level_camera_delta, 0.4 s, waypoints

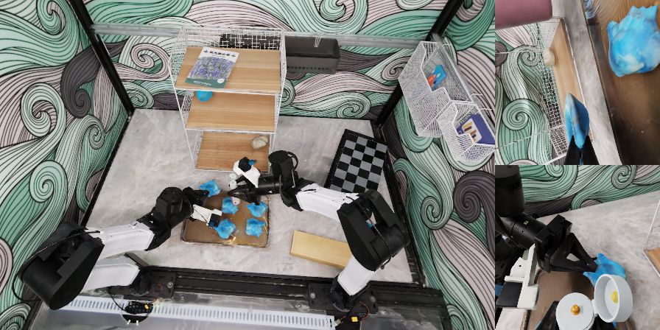R -43 739 405, -94 32 6, 13 20 97, 27. L -137 809 426, 51 45 73, -26 89 -37, 2. Camera 894, 1 83 56, 100 -1 0

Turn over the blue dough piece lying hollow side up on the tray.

R500499500500500500473 L499502500488490484498
